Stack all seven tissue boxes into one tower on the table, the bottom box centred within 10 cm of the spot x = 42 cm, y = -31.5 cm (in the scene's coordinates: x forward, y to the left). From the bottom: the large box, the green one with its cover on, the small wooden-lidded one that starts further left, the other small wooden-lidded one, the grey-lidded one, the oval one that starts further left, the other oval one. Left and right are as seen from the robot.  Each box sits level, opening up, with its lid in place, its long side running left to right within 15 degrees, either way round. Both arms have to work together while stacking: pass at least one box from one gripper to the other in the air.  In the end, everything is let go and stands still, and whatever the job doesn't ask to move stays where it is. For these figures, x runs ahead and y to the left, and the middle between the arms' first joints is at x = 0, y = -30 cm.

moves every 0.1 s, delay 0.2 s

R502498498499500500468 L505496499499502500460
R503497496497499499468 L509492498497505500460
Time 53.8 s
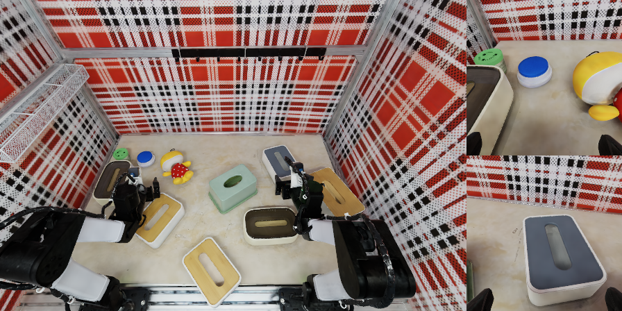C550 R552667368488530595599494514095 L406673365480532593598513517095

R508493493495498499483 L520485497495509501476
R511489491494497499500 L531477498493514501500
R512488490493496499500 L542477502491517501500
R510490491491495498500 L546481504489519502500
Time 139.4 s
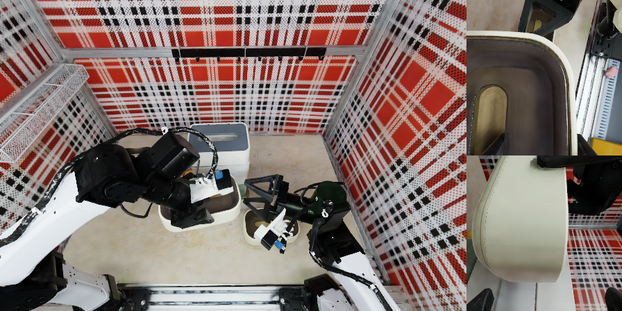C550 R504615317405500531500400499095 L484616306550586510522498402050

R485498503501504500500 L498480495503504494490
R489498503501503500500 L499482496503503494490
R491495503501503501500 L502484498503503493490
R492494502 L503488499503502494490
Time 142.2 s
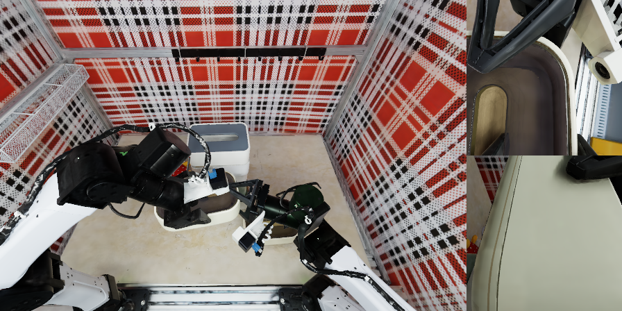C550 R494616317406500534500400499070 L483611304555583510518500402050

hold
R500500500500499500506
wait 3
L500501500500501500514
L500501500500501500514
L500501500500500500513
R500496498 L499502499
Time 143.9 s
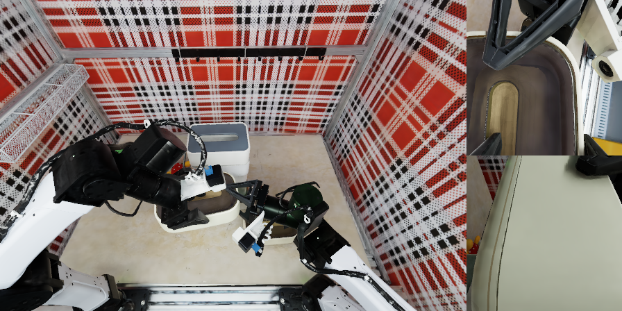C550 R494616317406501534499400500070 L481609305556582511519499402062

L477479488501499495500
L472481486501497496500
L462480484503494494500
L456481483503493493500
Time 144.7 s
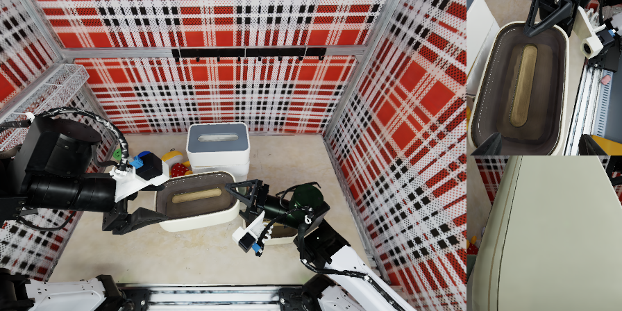C550 R494615317406500533500400499070 L460594299567570524529506405062

L467514493504493493500
L473519496505494491500
L481521498505497492500
R506488499 L489521502505499492500
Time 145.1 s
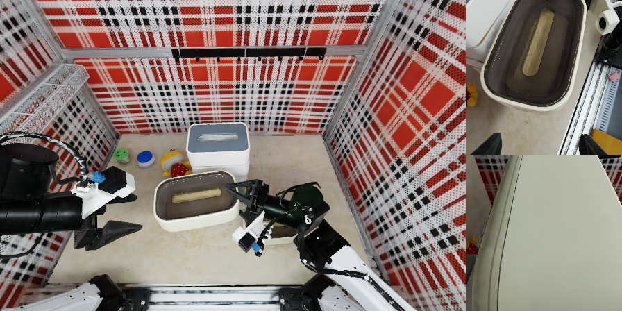C550 R494615317406500533500400499070 L447600296565569533541505409062

R512474497499501500500 L495521506505500492500
R517461495 L495524507505500492500
R513462494 L498514504506502493500
R513464495499500500500 L499514506507502492500
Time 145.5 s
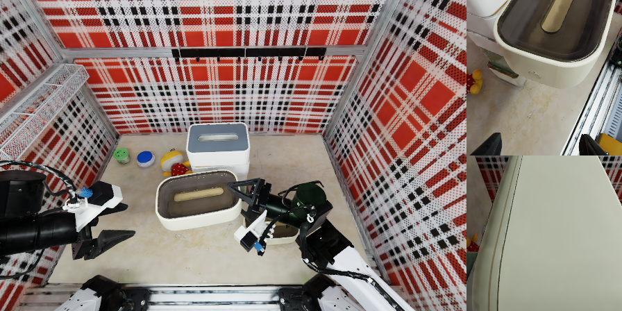C550 R496611317406499535500400499070 L439612298564564541552503415062

R512471499496500499500 L499518509507501492500
R515468503494501498500 L495527512505498491500
R512475503495500498500 L498517509505500493500
R512477509495499498500 L499516509506500493500
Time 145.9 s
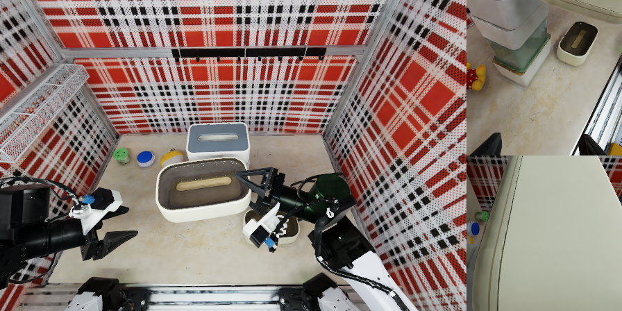C550 R500599317407496536502400495070 L437620300565560546556502417062

R513482516493499498500 L498519510507499492500
R516477522494499498500 L495529513506496491500
R511483517494499499500 L497519510505498493500
R509490520494498499500 L502503506506502495500
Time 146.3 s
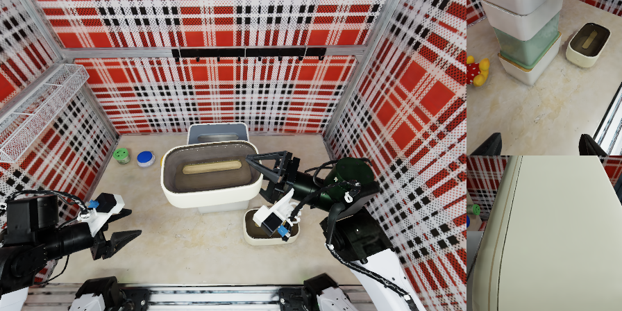C550 R506588320408495538502400493070 L434630304565556551562500422062

R509495525493498499500 L505491503506504497500
R512490533495498499500 L505491501505504498500
R510493527495499500500 L504494499503503498500
R507498528496499500500 L504495498502503498500
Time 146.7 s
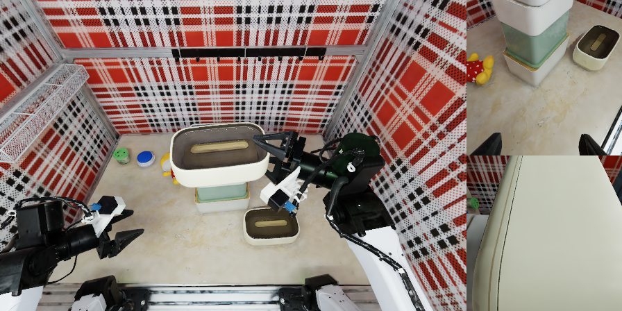C550 R510583331408498539501400496070 L433634306566552555564500423062

R504500530497498500500 L503496498501502498500
R505498538 L502497499
R505499532499500500500 L501498499
R502505532499501500500
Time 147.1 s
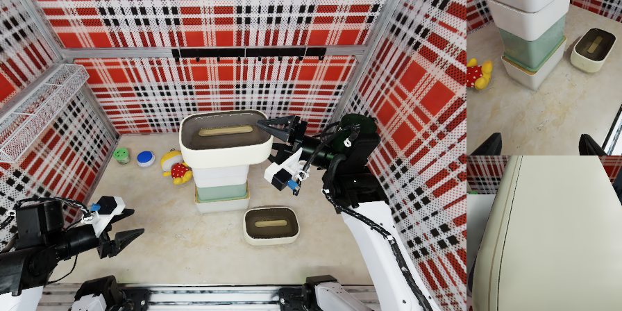C550 R512583340408499539500400498070 L433633306568550554562501422062

R499507531499501500500
R498507535
R499507530
R498510524499502500500
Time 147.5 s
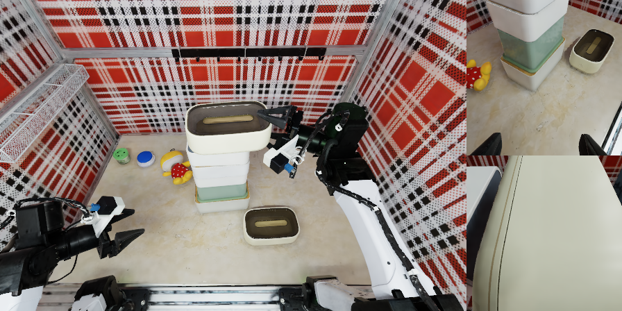C550 R513586351408499540500400499070 L434633306568550554562500421062

R497509517
R496508515
R497512516499503501500
R496516515497503501500
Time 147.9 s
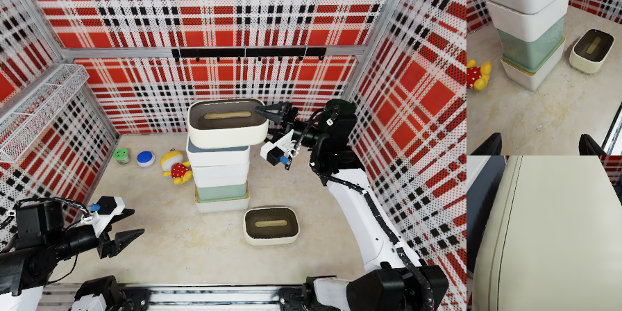C550 R512588357409499541500400498070 L434633306568550554562501421062

R497515512496502501500
R497515509495501500500
R498516508495501500500
R498518507495501500500
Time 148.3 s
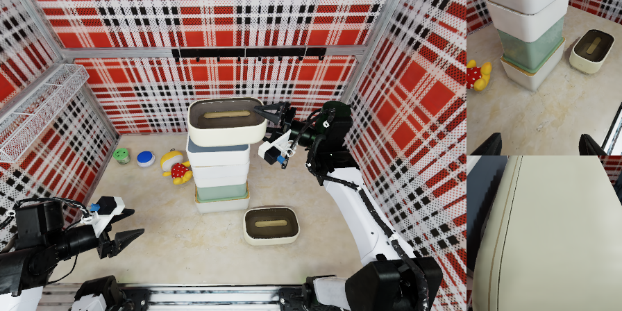C550 R512590360409497542501400495070 L434633306568550554562501421062

R498520506495501500500
R498519506495501500500
R498515506495501500500
R498512505495501500500
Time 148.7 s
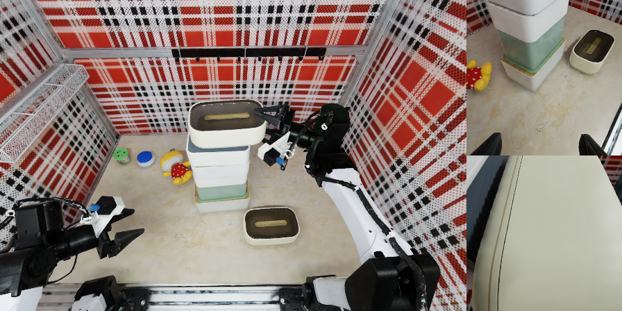C550 R512592360409497542501400495070 L434633306568549554562501421062

R498510505495501500500
R499511505495501500500
R498511505495501500500
R498511505495501500500
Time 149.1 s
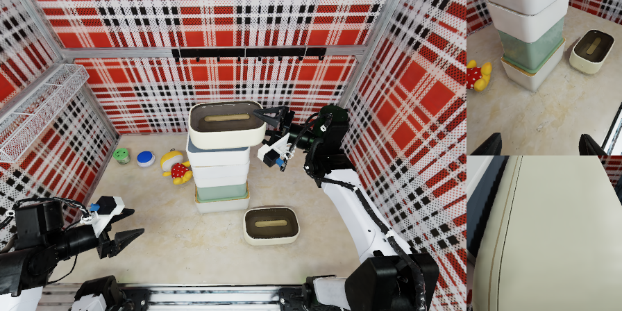C550 R512593360409497542501400495070 L434633306568550554562501421062

R499510505495501500500
R499508504496501500500
R500506503496501500500
R500504501
R500502500
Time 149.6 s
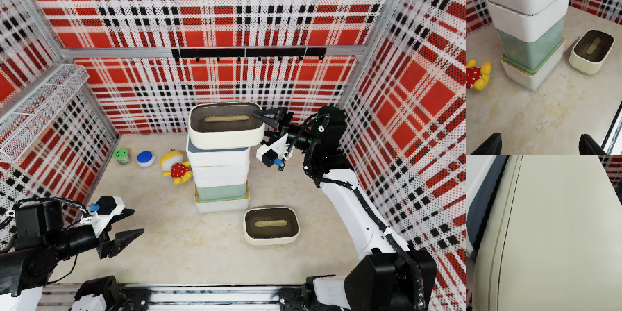C550 R511595361410498543501400497070 L434633306568550554562500421062

hold
hold
hold
hold
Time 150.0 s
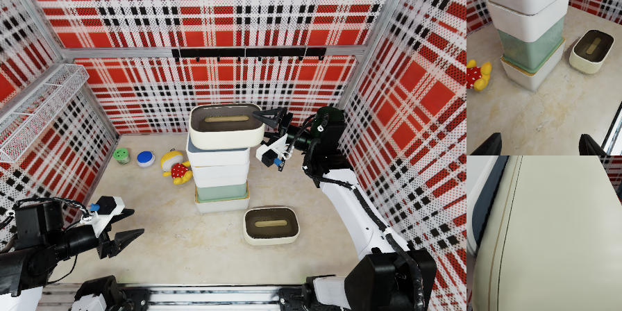C550 R511596362410499543501400500070 L434633306568550554562500421062

hold
hold
R500499499501500500518
R500499499501500500518
R500499499501500500512
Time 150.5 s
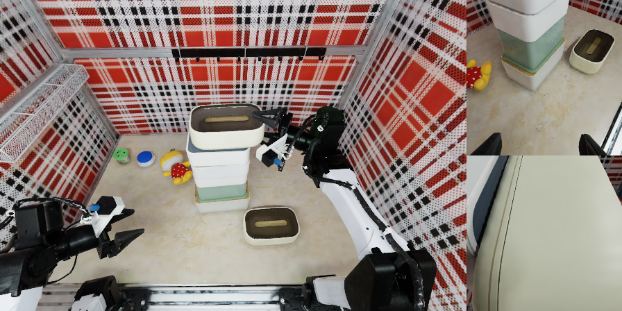C550 R511596362410499543501400500073 L434633306568550554562500421062

hold
hold
hold
R507501500
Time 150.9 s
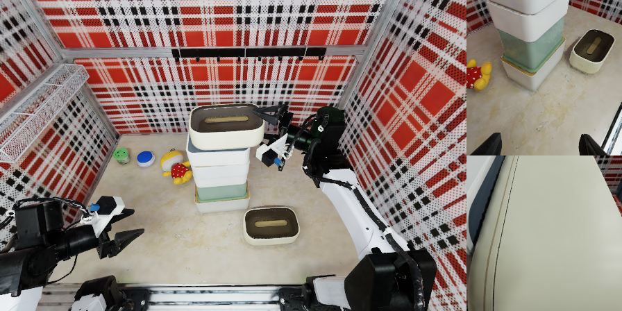C550 R511596362410499543501400499088 L434633306568550554562500421062

R514501501
R527501502
R537501503
R537499502
R532498500499497500500
R519486499499496500500
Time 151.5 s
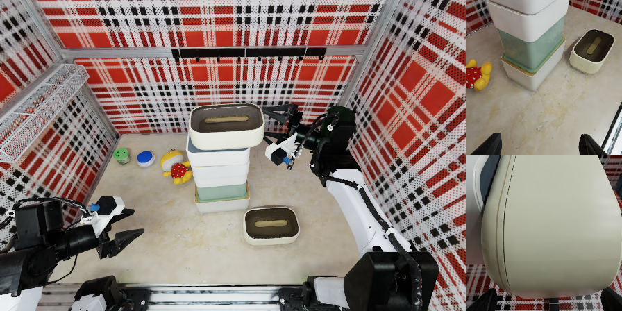C550 R519595363411499546501400499088 L434633306568550554562500421062

R511476500499496500500
R500473499498497500500
R495477499496498500500
R488491501494499500500
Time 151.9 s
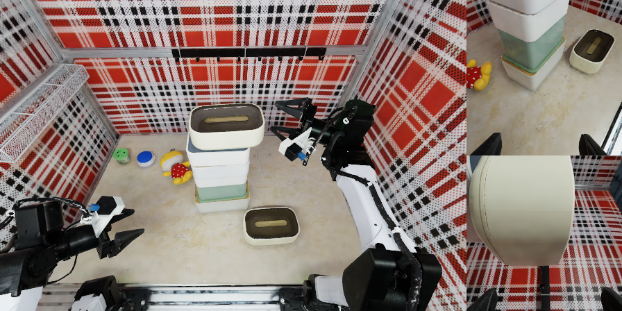C550 R525589363410497544501400495088 L434633306568550554562500421062

R483502503493499501500
R481511504493500501500
R484513506494502500500
R492512507494503500500
